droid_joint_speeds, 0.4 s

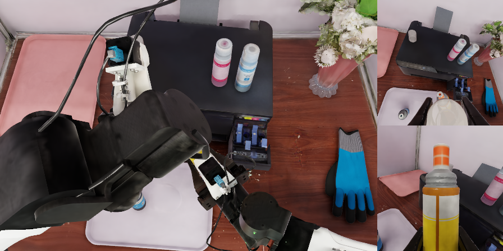R joints 64 67 25 35 29 -10, 238 -24 224, 84 54 -10, 55 -81 21, 36. L joints -68 94 129 -85 -42 -58, 237 38 420, 79 -19 -58, -3 -96 27, 36. Camera -4 1 830, 46 -1 -89, -1 -100 0

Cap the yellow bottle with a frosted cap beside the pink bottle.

[0.22, 0.59, 0.02, 1.03, 0.34, -0.56, 0.79, 0.00, 0.00, 0.00, 0.00, 0.00, 0.00, 0.79]
